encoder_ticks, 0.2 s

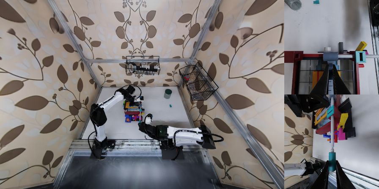R joints 80 58 38 -23 27 84, 127 -30 170, 57 57 -60, -4 -71 -70, 16. L joints -35 111 102 -63 26 52, 325 -2 170, -1 -52 -86, -100 2 0, 9. Camera -140 -64 896, 64 2 -77, 1 -100 -2
2955,2706,2484,1781,2357,3007,16,1648,3315,3206,1336,2338,2645,9

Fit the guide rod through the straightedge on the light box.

2931,2713,2483,1792,2352,2979,0,1648,3315,3206,1336,2338,2647,0
